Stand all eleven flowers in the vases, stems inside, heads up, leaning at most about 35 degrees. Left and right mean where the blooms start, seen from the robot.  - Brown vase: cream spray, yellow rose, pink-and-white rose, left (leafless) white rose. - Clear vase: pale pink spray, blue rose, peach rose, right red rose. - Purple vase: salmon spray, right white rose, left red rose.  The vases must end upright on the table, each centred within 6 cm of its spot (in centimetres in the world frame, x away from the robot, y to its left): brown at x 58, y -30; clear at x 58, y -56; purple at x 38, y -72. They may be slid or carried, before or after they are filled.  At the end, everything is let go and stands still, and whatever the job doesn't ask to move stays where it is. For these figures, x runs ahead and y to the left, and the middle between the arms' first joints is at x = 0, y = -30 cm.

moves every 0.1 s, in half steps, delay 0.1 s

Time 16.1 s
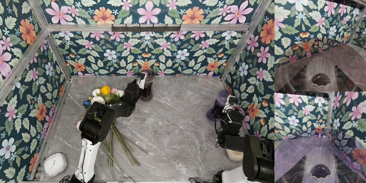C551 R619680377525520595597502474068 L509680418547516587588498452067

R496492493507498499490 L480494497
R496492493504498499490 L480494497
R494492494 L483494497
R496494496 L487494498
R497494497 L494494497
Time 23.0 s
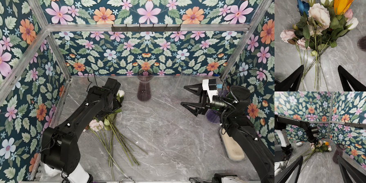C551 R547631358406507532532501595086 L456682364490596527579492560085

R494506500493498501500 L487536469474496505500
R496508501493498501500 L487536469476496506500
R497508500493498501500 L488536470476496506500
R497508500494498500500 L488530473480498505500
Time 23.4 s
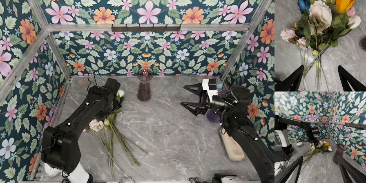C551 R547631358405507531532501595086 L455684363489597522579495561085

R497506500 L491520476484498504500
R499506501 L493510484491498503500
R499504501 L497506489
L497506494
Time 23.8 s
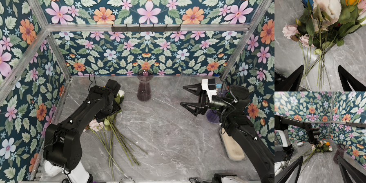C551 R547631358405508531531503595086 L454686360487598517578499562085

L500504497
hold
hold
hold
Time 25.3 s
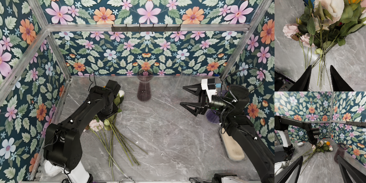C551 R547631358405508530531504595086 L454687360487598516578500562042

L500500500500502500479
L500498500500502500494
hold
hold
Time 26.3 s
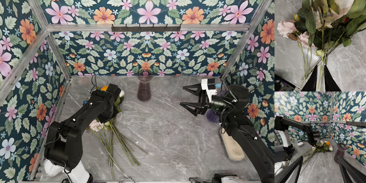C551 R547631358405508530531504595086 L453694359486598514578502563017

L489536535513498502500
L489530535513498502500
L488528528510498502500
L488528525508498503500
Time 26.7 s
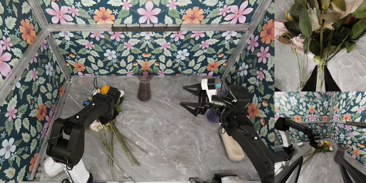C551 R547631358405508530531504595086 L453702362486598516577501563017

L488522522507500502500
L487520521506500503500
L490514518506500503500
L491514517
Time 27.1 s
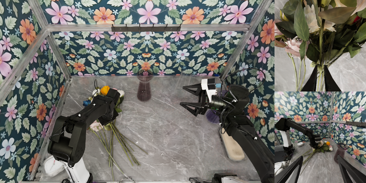C551 R547631358405508530531504595086 L452705363486598517577500563017

L490514515
L488516514
L488518514
L488514514
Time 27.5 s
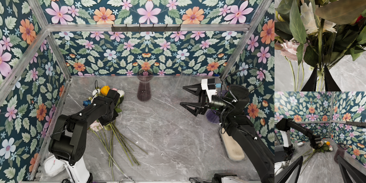C551 R547631358405508530531504595086 L451708364486597517578500563017

L491508514
L491502511
L493502510
L491502508
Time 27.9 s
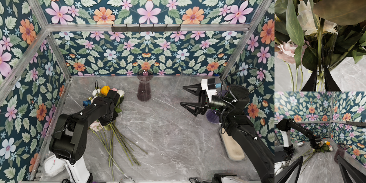C551 R547631358405508530531504595086 L451709365486597518578499563017

L491500508
L493500507
L494500506
L497500503
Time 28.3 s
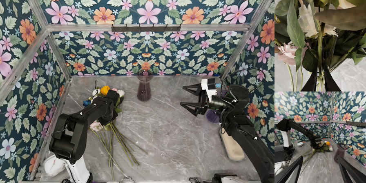C551 R547631358405508530531504595086 L451709365486597519577499563017

hold
hold
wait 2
L500500500500500500494
L500500500500500500494
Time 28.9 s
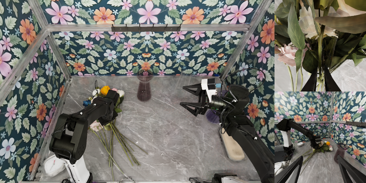C551 R547631358405508530531504595086 L450709366485597519577500563015

L500500500500500500492
L500500500500500500493
L500500500500500500494
L500500500500500500495
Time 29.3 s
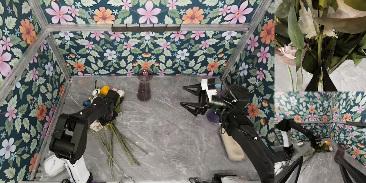C551 R547631358405508530531504595086 L450709366485597519577499563009

L500500500500500500495
L500500500500500500495
L500500500500500500495
L500500500500500500504
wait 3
L501468499508500506500
L500436497514500512500
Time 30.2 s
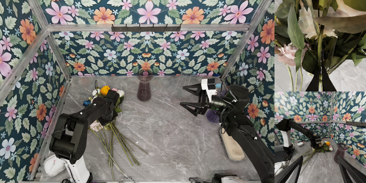C551 R547631358405508530531504595086 L450709366485597519577500563007

L501402499524498519500
L503370500532498522500
L506348506536498521500
L501340507535496519500
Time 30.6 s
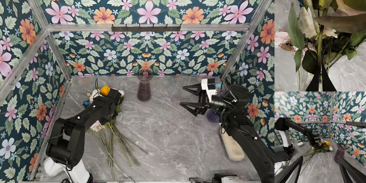C551 R547631358405508530531504595086 L450699365477594527578502562007

L496336504529496519500
L493336498526496519500
L496334496529500516500
L497334494532504514500
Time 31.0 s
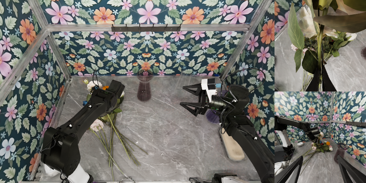C551 R547631358405508530531504595086 L451674368468585541579499562007

L503342494538512511500
L507350499542520507500
L511360503545526507500
L517362512549530503500
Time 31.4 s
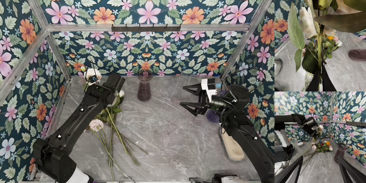C551 R547631358405508530531504595086 L452656367469576556583493555007

L525358520554532501500
L529356525557534499500
L532356525557536499500
L535358525555536497500
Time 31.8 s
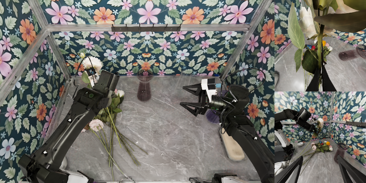C551 R547631358405508530531504595086 L453642368476564573590486542007

L543360525555538497500
L547358527555540494500
L554352528557542493500
L557344525560544493500
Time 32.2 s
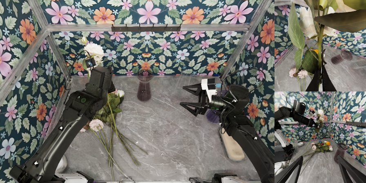C551 R547631358405508530531504595086 L457627372488548587595481524007

L559330527561542492500
L545352515553532491500
L548338515554534490500
L556334521557536490500
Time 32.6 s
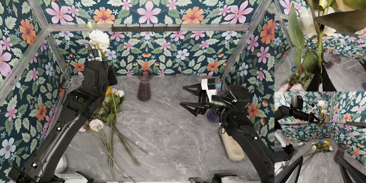C551 R546631358405508530531504595086 L463613376503531595598478504007

L548358515548530490500
L556348516551532490500
L562336516555534491500
L551350510550530491500
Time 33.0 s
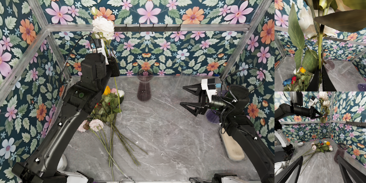C551 R546631358405508530531504595086 L469603381513520597597478492007

L556340510554532490500
L558346509553532491500
L548360504548528490500
L551366504548528493500
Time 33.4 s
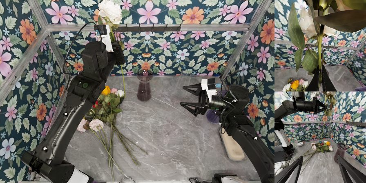C551 R546631358405508530531504595086 L476590388524505597595479478007

L554386507545528493500
L563386517550528491500
L567412524547526491500
L566428526543524493500
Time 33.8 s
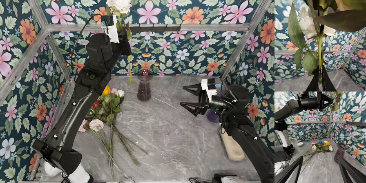C551 R546631358405508530531504595086 L484585395532495595593482467007

L548428504538520491500
L541424494538518491500
L536418485538518488500
L537418487538516488500
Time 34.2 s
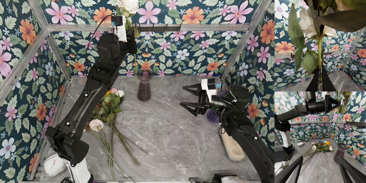C551 R546631358405508530531504595086 L491588404537490592591484462007

L533424485534516490500
L532430484531514492500
L530426477531514492500
L528422474533514491500
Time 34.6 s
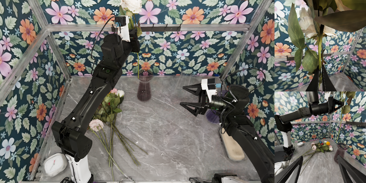C551 R546631358405508530531504595086 L494590409538488592591485460007

L529422472531514489500
L529424472530514491500
L528426474530514491500
L526426472528514492500
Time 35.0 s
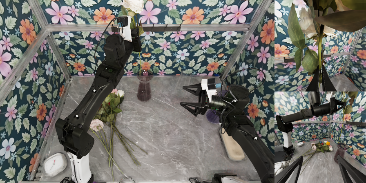C551 R546631358405508530531504595086 L496591411539486591590486459007

L525426471527514491500
L522424468527514491500
L519422462527514491500
L518422461527512491500
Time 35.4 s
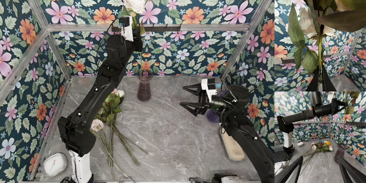C551 R546631358405508530531504595086 L497592412540485591590486458007

L517422459526512492500
L517424462526512492500
L515424461526512492500
L514430465523510492500
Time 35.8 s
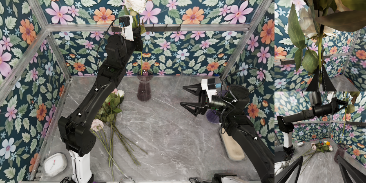C551 R546631358405508530531504595086 L498588410542481589589487456007

L508448473517508495500
L502468484510504496500
L497486494
L496496498
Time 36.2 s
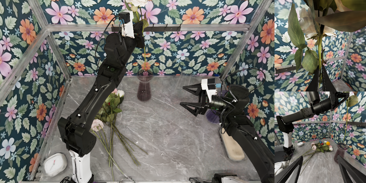C551 R546631358405508530531504595086 L499582407544473586587488452007

hold
L497502500
hold
L496502501
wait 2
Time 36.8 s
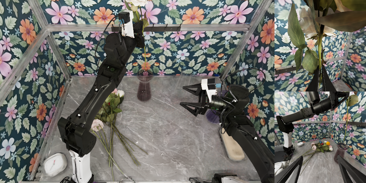C551 R546631358405508530531504595086 L499582407544473585587488451004

L497502500500498500504
hold
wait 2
L494526500
L489548500
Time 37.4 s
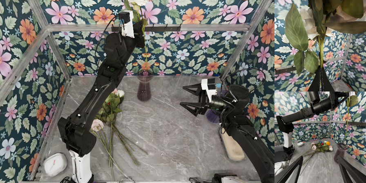C551 R546631358405508530531504595086 L499582407544473585587488451002

L489570503499500501500
L492568500
L490560501504500499500
L492556500506498497500
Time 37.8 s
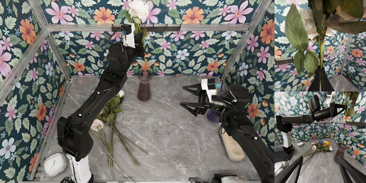C551 R546631358405508530531504595086 L500597409545479587587488452002

L494552500507498496500
L494552500506498497500
L494552506502498496500
L494554511499498496500
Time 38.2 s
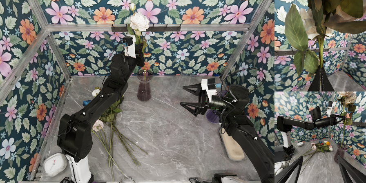C551 R546631358405508530531504595086 L500611410545482587587488452002

L495558521494498494500
L495570532489496494500
L493584545482496495500
L494602555475496497500
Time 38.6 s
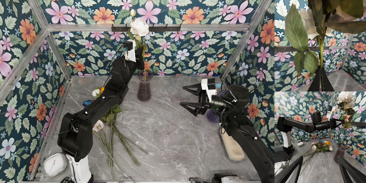C551 R546631358405508530531504595086 L500616411545482588587486453002

L493610559472496496500
L494610558469496496500
L495584544475496497500
L495574541477496497500
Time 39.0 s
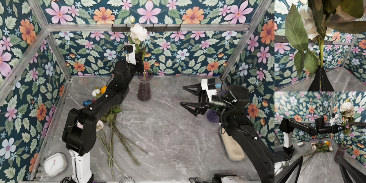C551 R546631358405508530531504595086 L500629417544491589587481455002

L493562537480496497500
L493558537482496495500
L492548532485496495500
L494544531486496497500
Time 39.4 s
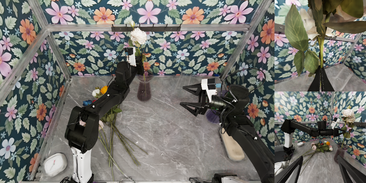C551 R546631358405508530531504595086 L500636420543498590588477458002

L494538528487496498500
L494534528489496497500
L494538528489496497500
L494538528487496498500
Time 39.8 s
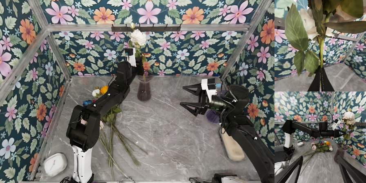C551 R546631358405508530531504595086 L500640422543501590588475459002

L494540528487496498500
L494538525487496498500
L494532522490496498500
L494528520492498497500
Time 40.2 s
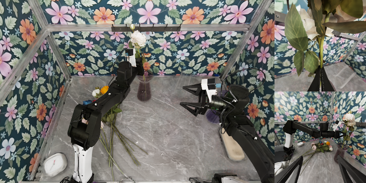C551 R546631358405508530531504595086 L500642424542504590588473460002

L492522518493498498500
L492520518494498497500
L494520517
L497518517
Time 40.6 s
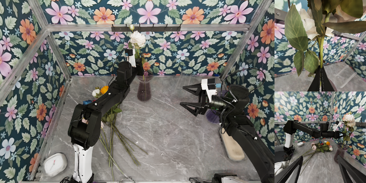C551 R546631358405508530531504595086 L499643424542505591588473461002

L498518513
L498512507
L500504503
hold
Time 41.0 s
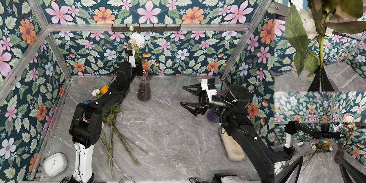C551 R546631358405508530531504595086 L499646426541506591588471462002

hold
hold
hold
hold
